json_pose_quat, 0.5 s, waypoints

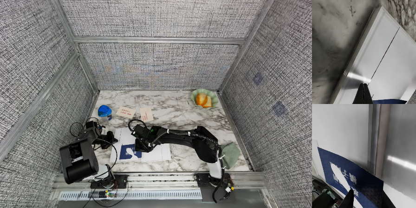R 162 141 59, -2 40 -91, 2 -91 -40, 35. L 234 302 35, 29 -50 -82, 45 -68 58, 0. Camera -141 52 868, 64 -2 -77, -2 -100 2
{"right": {"position": [0.162, 0.141, 0.059], "rotation": [0.207, -0.978, -0.010, 0.006], "gripper": 0.035}, "left": {"position": [0.234, 0.302, 0.035], "rotation": [0.295, 0.913, 0.271, 0.071], "gripper": 0.000}}

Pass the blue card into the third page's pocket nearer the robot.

{"right": {"position": [0.164, 0.143, 0.064], "rotation": [0.208, -0.978, -0.004, 0.004], "gripper": 0.036}, "left": {"position": [0.232, 0.304, 0.031], "rotation": [0.283, 0.918, 0.266, 0.073]}}
